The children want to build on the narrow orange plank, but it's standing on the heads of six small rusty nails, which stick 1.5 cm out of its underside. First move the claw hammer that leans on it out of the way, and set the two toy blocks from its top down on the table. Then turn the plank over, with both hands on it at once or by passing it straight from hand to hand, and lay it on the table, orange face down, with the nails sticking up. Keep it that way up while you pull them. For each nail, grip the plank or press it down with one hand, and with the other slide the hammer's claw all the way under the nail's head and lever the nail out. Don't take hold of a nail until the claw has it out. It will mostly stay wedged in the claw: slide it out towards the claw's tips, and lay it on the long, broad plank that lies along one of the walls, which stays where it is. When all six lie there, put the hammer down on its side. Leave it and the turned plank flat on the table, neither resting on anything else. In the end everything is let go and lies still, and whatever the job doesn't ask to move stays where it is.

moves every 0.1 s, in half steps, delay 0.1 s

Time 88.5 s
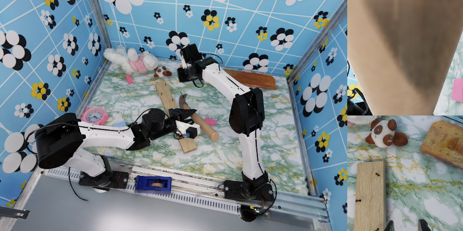C558 R524675419477579556595506530024 L532660352587512548515587452035

R570462465487508504500 L541492515538518510490
R568466457484508504500 L551492517538516508490
R565468452482508504500 L559486520539516503490
R560470450479508504500 L563484523538516501490
R556474441477508503500 L563490524540516500490
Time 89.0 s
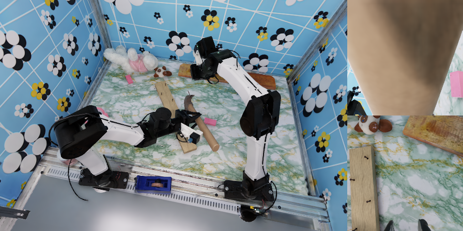C558 R538666411479585549596510525024 L538670355590517540497594466035

R552478438477510503500 L562494525538514501490
R545474442479510504500 L560492526536514500490
R530476461488508504500 L546480517530510497490
R524480468490508503500 L541474515527510496490
R519486475491508504500 L538474514524508495490
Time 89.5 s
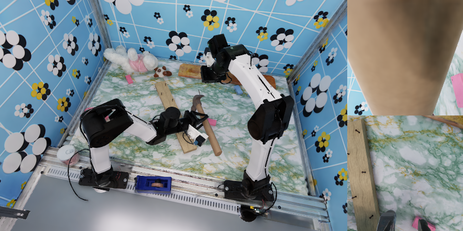C558 R547662399481591537597512520024 L547679359592518536488598482035

R519486479491508504500 L542476517522508496490
R519484484494510505500 L538480517520508495490
R514482488497510504500 L531482514516506496490
R510480493500508504500 L529480513513506496490
R510480497500508504500 L528478511513504496490
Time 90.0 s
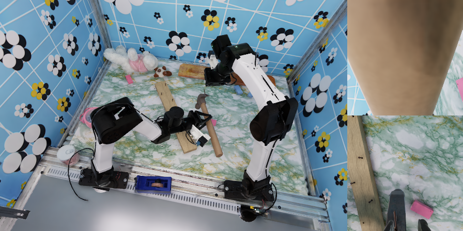C558 R550661393482594530598513518024 L551681361593517533485598491035

R511482499500508504500 L528476511513504496490
R511482499500508504500 L528476511513504496490
R510484502502508504500 L525476510511504495490
R505484506504508504500 L522474509508504494490
R502484513507506505500 L517470507507502492490
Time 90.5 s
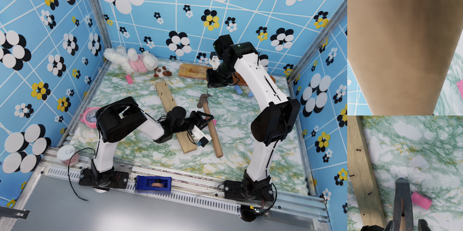C558 R552661389483595526598513516024 L554683361593517532483598496035

R501484515507506505500 L515468508505502493490
R501488515507506505500 L515468508505502493490
R502488517506506504500 L515468508505502493490
R499490516506506504500 L514472506504500494490
R498490514506504504500 L508486503
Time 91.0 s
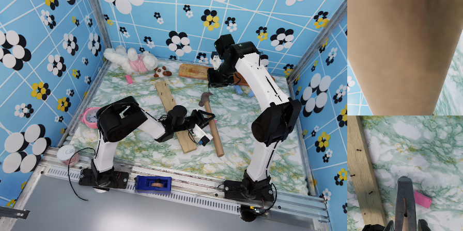C558 R552659389482595527598514515024 L555681362594515531485599498035

R497496513
R497500508
R498500505
hold
hold
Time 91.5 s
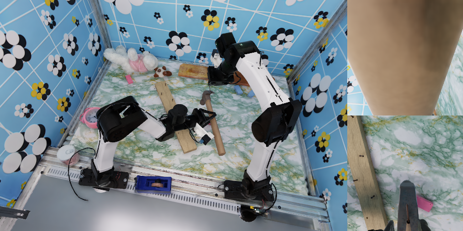C558 R552658391481594529598515513024 L556679363594513531486599499035

hold
hold
R496522506502494495500
R494542510504488489500
R493552512502488490500
R495552509502488490500
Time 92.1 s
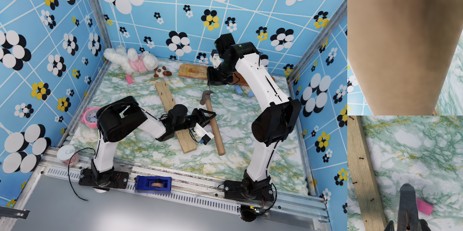C558 R552661392481594530598515515024 L556679363594513532486599499035

R495538512503492492500
R494536510502494495500
R496526504502494495476
R496524502499494494476
R496520497499494494491
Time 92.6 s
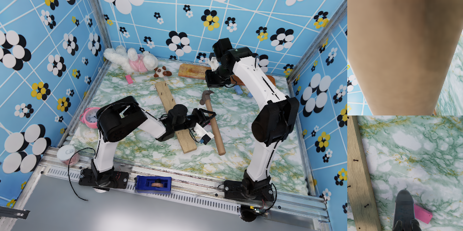C558 R551665394481593531598514517005 L556679363594513532486599499035

R500518496498496492500
R500518496498496492500
R500518496496496493500
R501510493509498496499
R504504489518500500499
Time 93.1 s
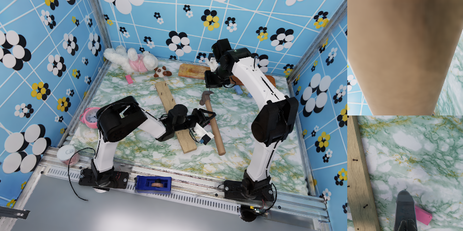C558 R551666394482593532598513518001 L556680363594514532486599497035

R505494487528502502499 L499494498
R503480487531504505499 L498486501504500496490
R497474490534504505499 L497484504504500496490
R496472497538506508499 L496486506504498496490
R497466504540508509499 L497492504
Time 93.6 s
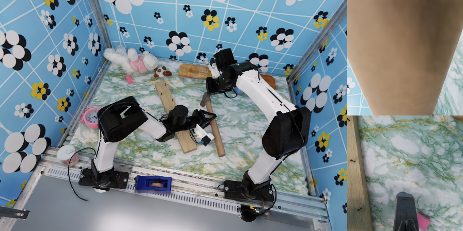C558 R552667390482587545597509520001 L556681362594515531485599498035

R500462504543508510499 L499494503
R502458495531506509499 L498496501
R505456487521506507499
R504454480514506506499
R505458473509504505499
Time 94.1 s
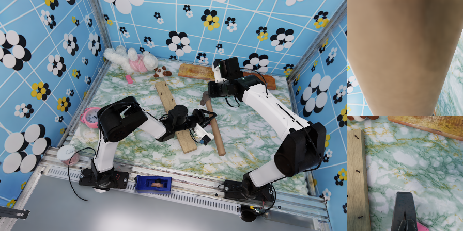C558 R553663387481578560598508520001 L556680362594513531486599499035

R503474479504504504499
R505486487
R503500492 L500502496
R501504493
R502504495
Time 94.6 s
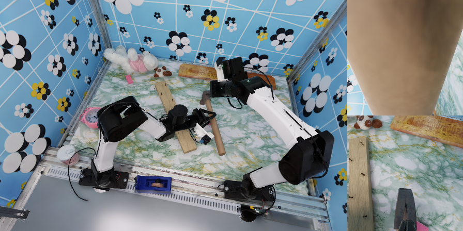C558 R554657385480574564598509520001 L556680363594513532487599499035

R502504495
R502502495
R500502496
hold
hold
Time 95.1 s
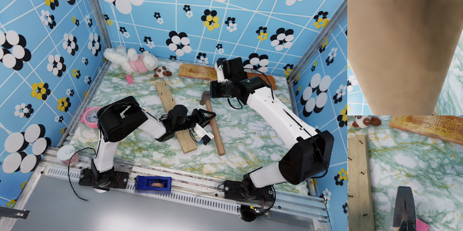C558 R554658384481575563598510519001 L556680363594513532486599499035

hold
hold
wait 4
R523498520502504499500
R546498540501506497499
R561498555503508496500
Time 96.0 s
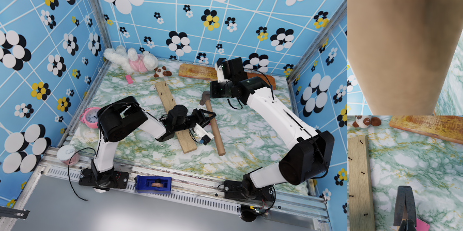C558 R555658384481575563598510518001 L556680363594513532486599499035

R570500568503510496499
R563500574504506498499
R560496575506506499499
R542492562507502501499
R542496562509502500499
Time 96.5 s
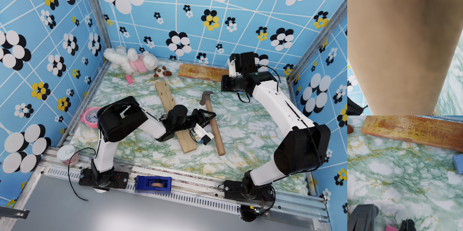C558 R570660394490576564599507507001 L556680363594513532486599499035

R544502567509502500499
R559508578508504498499
R547504568508502498499
R546508566511502499499 L495496503488500499490
R546512566511502499499 L491492504479500499490
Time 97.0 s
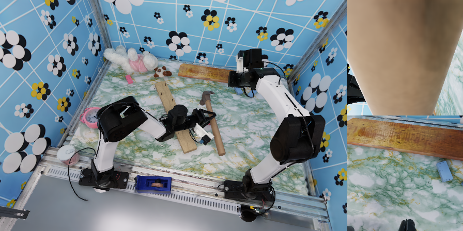C558 R580663403495576565600505502001 L556680363594513532486599499035

R558518576511504499499 L487486506470500497490
R546516566509502500500 L488488508474500497490
R547516568511502499499 L487492511471498496490
R548514570513502498499 L488498508468498498490
R560518580513506498499 L488498508462500499490
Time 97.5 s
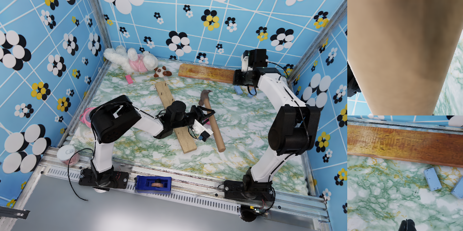C558 R589669411499575566600505497001 L554676363594515530488598486035

R551516566511504499499 L492498506469500500490
R553518565510504497500 L492494506470500497490
R554516569510504497500 L493492508468498498490
R564520580512506496499 L493488508465500497490
R554518565510504497499 L494486510471500496490
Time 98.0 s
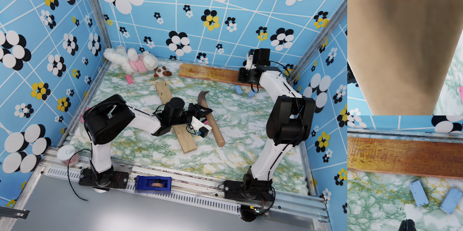C558 R599674420504574567600503491001 L551676364594521528489594468035

R555524562508504498499 L496482511471500495490
R559524565508504498500 L496480511469500495490
R567526576510506497499 L496476511464500495490
R557524561508504498499 L501474511472500494490
R555528557508504498499 L502468513471500492490
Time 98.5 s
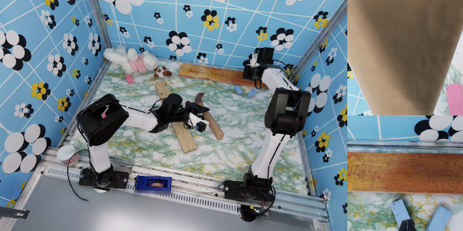C558 R610680430509573568599502485001 L548675365593525525490586451035

R559528560508504498499 L501468511471500492490
R570530573510506497499 L499468512465502493490
R559528560507506496499 L501470511472502494490
R559532556505506497499 L501468511472502494490
R562534557505506497499 L500470509470502493490
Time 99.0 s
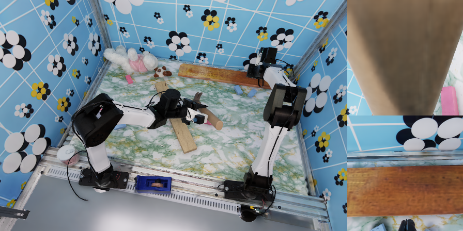C558 R619686439513571569598502480001 L546673366594527522493577437035

R573536566507508496499 L497468508463502494490
R561536546504506498499 L502472508472502494490
R553556534501506497499 L500470509471502495490
R547570532 L499470507468502494490
R546574540501504497499 L497470508464502495490
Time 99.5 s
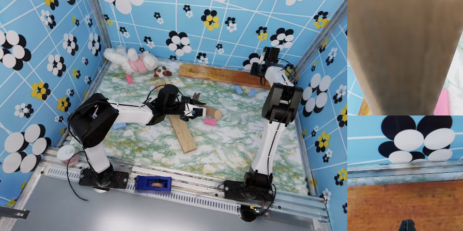C558 R628691447516569570597502476001 L544670367594528519495565424035

R543578532 L494464510457502494490
R535574521 L490460512450502494490
R526554516505502497499 L487460509445502492490
R521546514507502496499 L486462507440504492490
R519540511 L486464503438504493490
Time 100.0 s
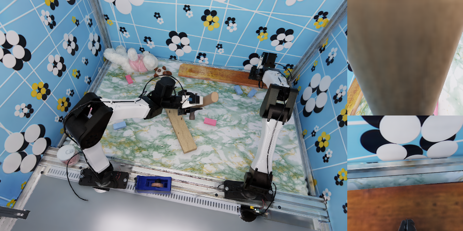C558 R632702451517570570597501475001 L540666370595529515500545411035

R519540506 L487468502437506494490
R518536505500500500517 L487474500437506494490
R517534503500500500517 L486478498437506494490
R514504502500500500513 L486486498439506494490
R516476501 L487494497439506494490
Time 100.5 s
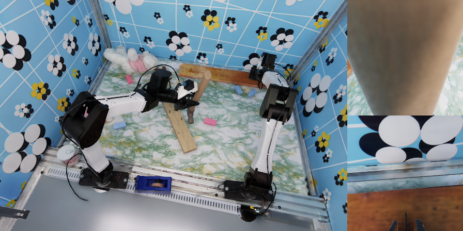C558 R632702452518568571597501474017 L536662372596528507504513401035

R513466500 L492496497451508495490
R497466486500498500500 L492502497448508494490
R480474470502494499500 L491510500444508494490
R462478450502492499500 L487518502437508495490
R451460451508488498500 L487526504435508494490
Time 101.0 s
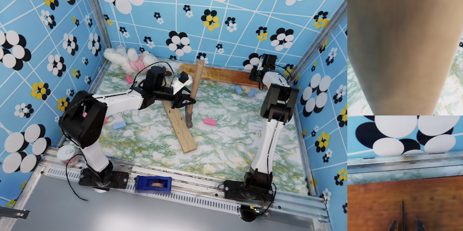C558 R632704447518572567597501474017 L532661373597525502505485401035

R446440458516486496500 L487534506433508495490
R436432465521484496500 L489542505432508498490
R446438482521486496500 L493544499444508499490
R447446479519486497500 L492546497446510500490
R446454473519486497500 L491546495446510500490
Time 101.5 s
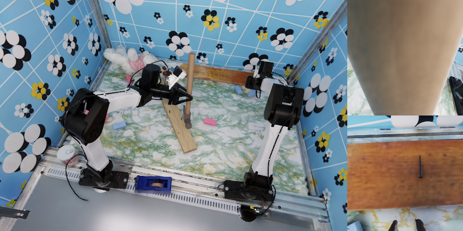C558 R622702434514572568598501479017 L529660375598520497506458409035

R447462466514486497500 L489552496449510501490
R440456465514484497540 L487558497447508502490
R438452466517484498540 L489558496445508502490
R435454459517484498540 L489558496445508502490
R434456457515484499533 L490560498448508503490
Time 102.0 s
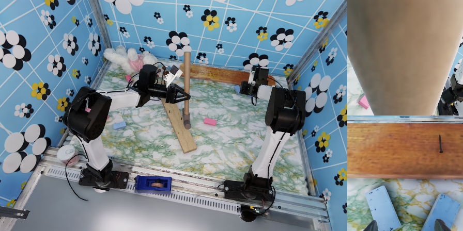C558 R612701423510571570599501485061 L527661376599515493503441419035

R434458457515484499524 L488564499450508503490
R433460455515484499508 L488568499451508504490
R450464471515488499500 L491564495456508506490
R450466471513488500500 L495580494462508505490
R447466466514488502500 L496596493467508505490
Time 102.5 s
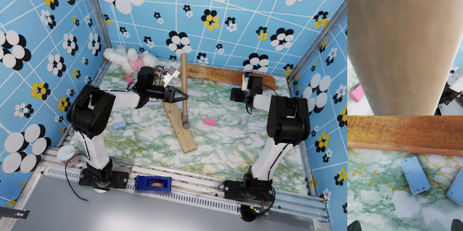C558 R600699412505569573600501493089 L525664377599511491502428430035

R439470450512488501500 L497616495470508506490
R451470464512490501500 L496606496470506508490
R451468469513490500500 L496580496475506508490
R450470462513492503500 L495552494480506505490
R440474447512490501500 L496540496485506505490
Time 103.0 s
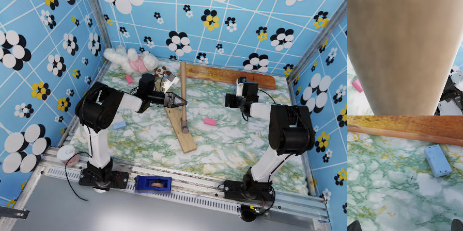C558 R590698402499567574600501501089 L525674377599511489501424435035

R453474463510492502500 L495544494483506506490
R456474466512494501500 L496546493479506508490
R455476462511494504500 L496546493479506508490
R442480446510492502500 L497544495481504507490
R455478464508494503500 L498536496483502506490
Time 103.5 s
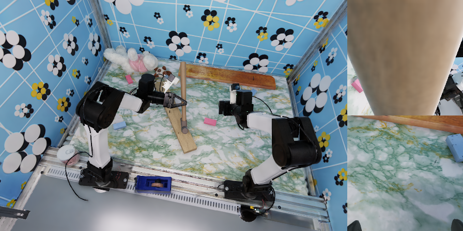C558 R579697391493565575600501508089 L525676377599510488500423436035

R458476465510496502500 L498522496487502504490
R457480459508496503500 L498508496493502504490
R453486450506496504500 L498502496
R447484448506494504500
R449488447505496502500 L500496500
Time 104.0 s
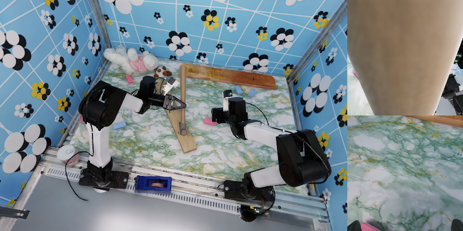C558 R568694381488562577599501515089 L524680376598512486502418443035

R463494456 L502494499
R463498452503498501500 L500492500
R464500449501498502500 L501492502
R454502438501496502500 L501492502
R452502439501496502500 L501492502
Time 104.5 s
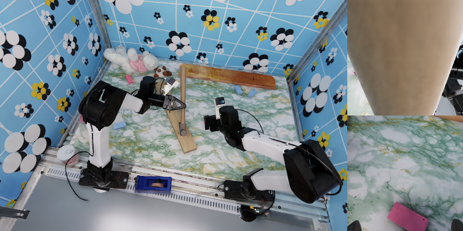C558 R557693371482560578598501522089 L524680376598513486502418442035

R456504443501498502500 L501492502
R462508445500500500500 L501492502
R465508448502502499500 L501492502
R466506450502502499500 L501492502
R469504451503502501500 L501492502
